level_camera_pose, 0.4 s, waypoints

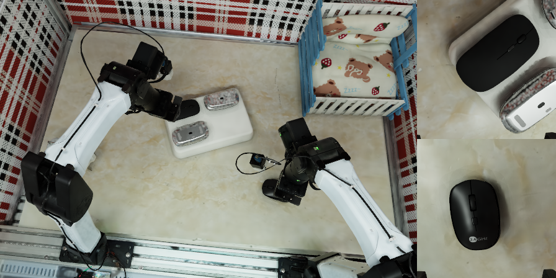R 228 810 174, 0 100 1, 35 -1 94, 81. L -118 770 368, 21 96 18, 93 -14 -35, 86. Camera 919, 1 94 34, 100 -2 0
R557702294500600501535499594081 L470692342521596518593486465086

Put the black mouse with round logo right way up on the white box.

R557702294500600501535499594080 L439684326504599513591491541086
